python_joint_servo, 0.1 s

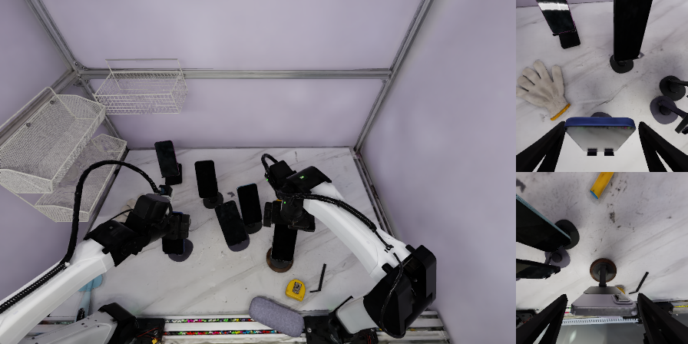R joints 31 88 82 -76 3 38, 252 -155 170, 13 3 -99, -11 -99 -4, 93. L joints -28 64 47 -38 -15 -17, 280 198 146, 61 -6 -79, -10 -99 -1, 93. Camera -57 -62 795, 64 -1 -77, -1 -100 1
right.servo_j([0.535, 1.543, 1.432, -1.321, 0.049, 0.660])
right.gripper.move(0.093)
left.servo_j([-0.487, 1.125, 0.825, -0.655, -0.256, -0.303])
left.gripper.move(0.093)

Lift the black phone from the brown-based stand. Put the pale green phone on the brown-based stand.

right.gripper.move(0.057)
left.gripper.move(0.057)
